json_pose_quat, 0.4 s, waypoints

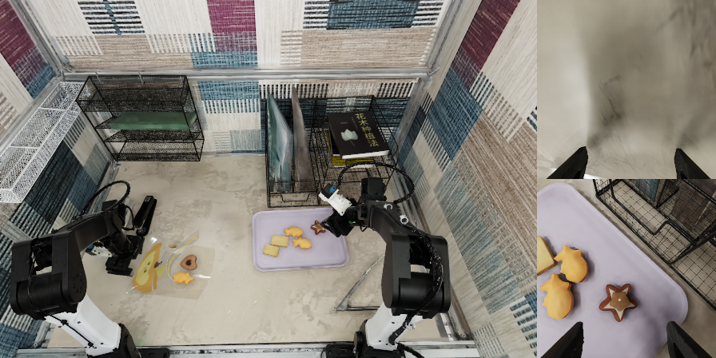R 381 -259 91, 44 48 -76, 74 -67 0, 67. L 275 368 21, 0 3 -100, 99 -13 -1, 70. Camera -123 -68 909, 63 0 -77, -2 -100 -2
{"right": {"position": [0.381, -0.259, 0.091], "rotation": [0.140, -0.857, -0.379, -0.319], "gripper": 0.067}, "left": {"position": [0.275, 0.368, 0.021], "rotation": [0.012, -0.752, -0.660, -0.009], "gripper": 0.070}}

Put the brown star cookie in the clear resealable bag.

{"right": {"position": [0.379, -0.255, 0.065], "rotation": [0.158, -0.847, -0.392, -0.323], "gripper": 0.068}, "left": {"rotation": [0.012, -0.751, -0.660, -0.008]}}
